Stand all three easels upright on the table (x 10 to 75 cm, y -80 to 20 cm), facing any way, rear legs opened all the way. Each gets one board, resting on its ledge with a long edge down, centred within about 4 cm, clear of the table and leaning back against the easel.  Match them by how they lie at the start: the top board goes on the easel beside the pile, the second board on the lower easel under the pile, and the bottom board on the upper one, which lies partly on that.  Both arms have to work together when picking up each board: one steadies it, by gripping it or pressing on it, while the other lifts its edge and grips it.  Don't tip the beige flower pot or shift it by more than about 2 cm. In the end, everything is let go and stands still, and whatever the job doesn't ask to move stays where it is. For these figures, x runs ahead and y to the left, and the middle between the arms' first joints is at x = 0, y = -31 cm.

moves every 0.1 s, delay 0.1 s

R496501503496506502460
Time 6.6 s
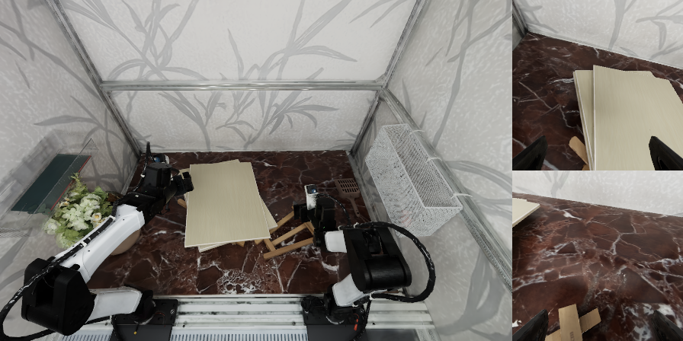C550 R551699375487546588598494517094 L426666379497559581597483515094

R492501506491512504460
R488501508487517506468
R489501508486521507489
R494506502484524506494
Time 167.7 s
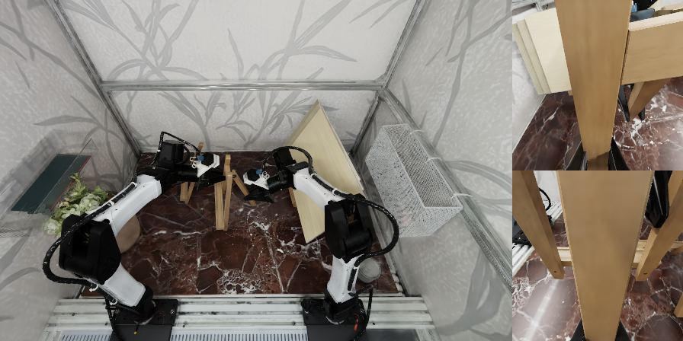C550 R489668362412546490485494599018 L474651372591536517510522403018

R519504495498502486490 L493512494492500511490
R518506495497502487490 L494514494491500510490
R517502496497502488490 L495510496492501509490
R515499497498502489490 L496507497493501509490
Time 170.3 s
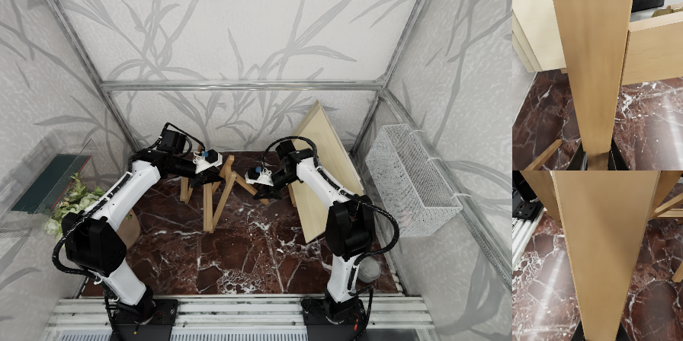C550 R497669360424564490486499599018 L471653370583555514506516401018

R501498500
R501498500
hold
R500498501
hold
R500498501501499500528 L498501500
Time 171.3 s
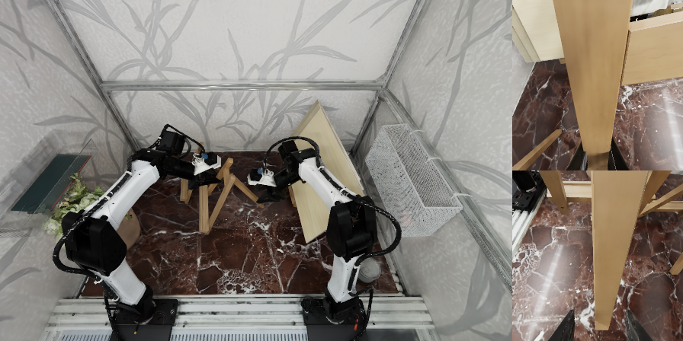C550 R500670361427568492486497599045 L468656371579559514506515401018

R492494500499500504500 L509490499501501495490
R492494500499500504500 L508490499501501495490
R493494500499500504500 L506490499501501495490
R505486502 L505492498501501496490
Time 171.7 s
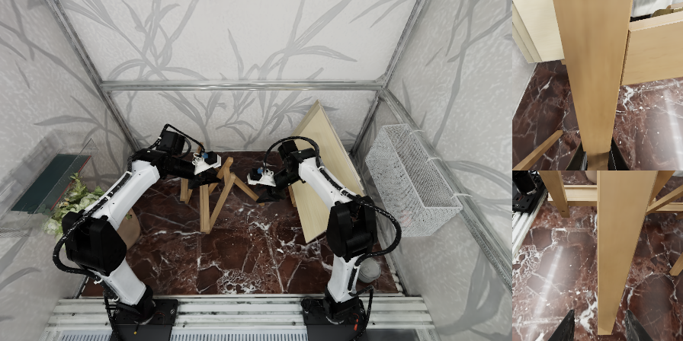C550 R499669361426567491486497599045 L468655371580558515507516402018

R519478504 L504494497500501497490
R526477504 L503495497
R534480497497504500500 L502495497
R536485487494507501500 L500496498
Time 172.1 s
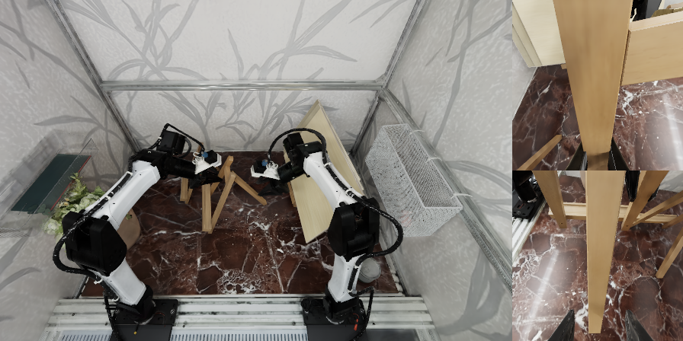C550 R503660363423564495488493599045 L469654371582556514507515401018

R532488483494507501500 L499497499
R528487479495509502500 L509505507501501501490
R525490479495511503500 L518514516
R524494478493514504500 L526522524500502503490
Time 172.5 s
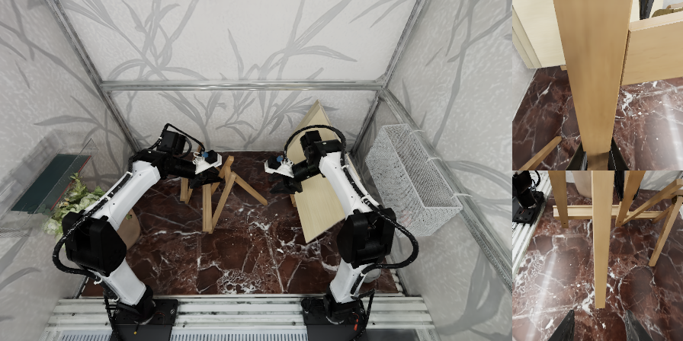C550 R512654360422562501497494600045 L471654371582555514506515401018

R517498486494511503500 L521523525500500503490
R516497490495512504495 L520527529500499504490
R517498490495513504495 L519527530501498505490
R520499486494515505500 L524530535502498505490
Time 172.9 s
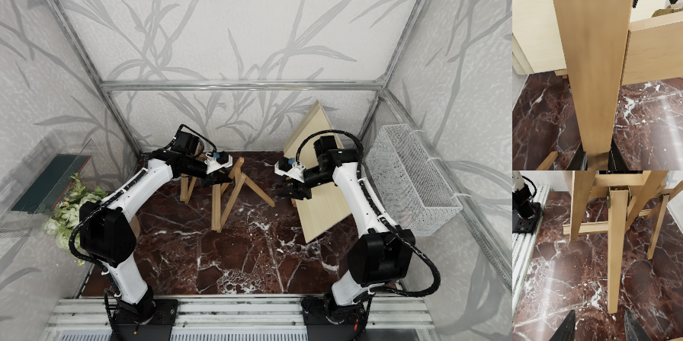C550 R518650354420559509509497600042 L479659374583555510502514401018

R516498490496512503500 L519526530502498505490
R515497491497513504500 L519529528502497505490
R516500491496514504500 L520529529502497505490
R519502487495516505500 L526531533503497504490
